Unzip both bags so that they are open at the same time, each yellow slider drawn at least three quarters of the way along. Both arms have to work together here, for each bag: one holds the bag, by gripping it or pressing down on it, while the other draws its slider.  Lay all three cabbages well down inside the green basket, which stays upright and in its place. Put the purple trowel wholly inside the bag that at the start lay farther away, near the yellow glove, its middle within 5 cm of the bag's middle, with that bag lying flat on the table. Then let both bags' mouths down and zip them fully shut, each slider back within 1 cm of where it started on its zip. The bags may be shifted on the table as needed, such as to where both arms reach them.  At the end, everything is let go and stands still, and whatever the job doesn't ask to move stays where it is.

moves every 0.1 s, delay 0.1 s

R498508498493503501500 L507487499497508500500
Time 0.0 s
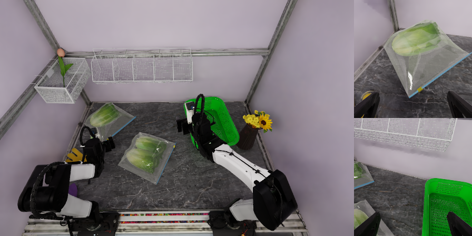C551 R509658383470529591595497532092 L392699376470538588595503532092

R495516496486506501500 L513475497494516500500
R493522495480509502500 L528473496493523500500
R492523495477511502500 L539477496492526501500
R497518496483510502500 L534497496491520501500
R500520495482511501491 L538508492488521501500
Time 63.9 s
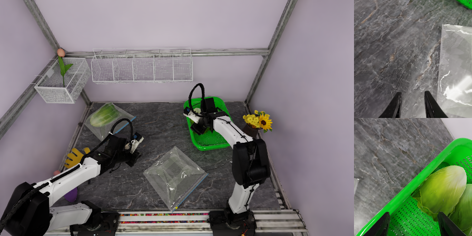C551 R522689391468582548553474581066 L445698355537576553581501441031

R487491485500485496493 L486493521500508498500
R485492483500483495500 L478493528500506498500
R487492486500486497500 L486493521500506498500
R488495485500486496494 L488492520500507498500
R488496484499485496494 L485493522500507497500
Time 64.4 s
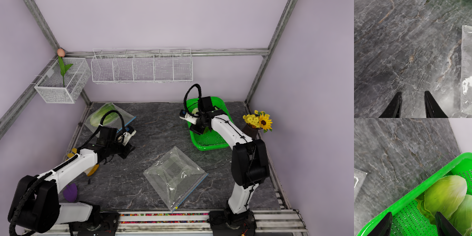C551 R519688389467583544539469587058 L437697363537577552581501441031

R486495483499483495500 L477493529500505497500
R488495486499486496500 L484494521500505497500
R489498485498486496494 L486494520500506497500
R489501483498486495494 L484494522500506497500
R487502482498484494500 L476494529500505497500
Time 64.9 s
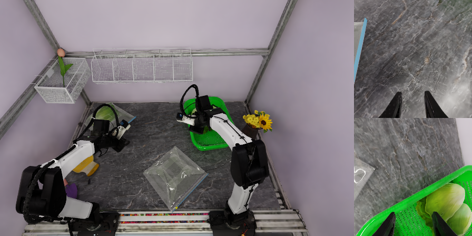C551 R516686386466585540521465591048 L427697372536578551581501441031

R489503485497487495500 L483495522500505497500
R491503486497487494494 L484495520501506497500
R492504486497486493494 L483495521500506497500
R490507483497484492500 L475495528500505497500
R492509484496488494500 L482495522501505497500
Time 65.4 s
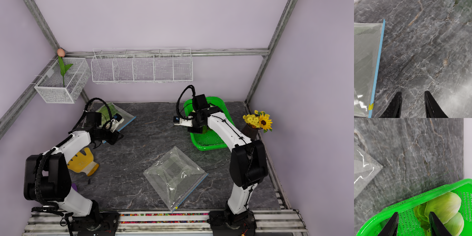C551 R513684384466587537505463593042 L417696381535579551582501443031

R493509484496488493494 L484497520501506496500
R493508485496487492494 L483499520500507495500
R491507485497485491500 L475499528500506495500
R493508486496488493500 L482499520501505496500
R494509484496487493494 L489511514501506496500
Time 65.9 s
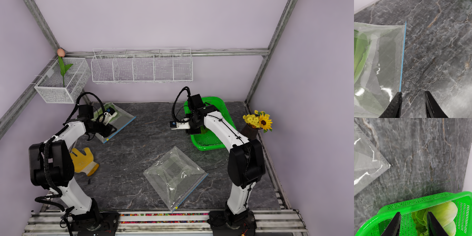C551 R509684381468589533488462592037 L406696392534579551582502443031

R494509484496487492494 L494522510500506495500
R492508484496486492500 L493529513500506495500
R493507485496488493500 L491523514502505496500
R493508483496485491500 L496507513504505496500
R492508480496482489500 L500495512506505496500
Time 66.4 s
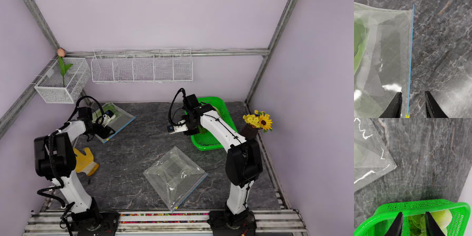C551 R506683378470591529471463588031 L401706393535581547581498442031

R489508479496480487500 L502492511506504496500
R490508478496480487500 L503494509505504496500
R494509480496483488500 L503495507504504496500
R499510483495488491500 L503496506503504496500
R500509485495490492500 L502497506503503496500
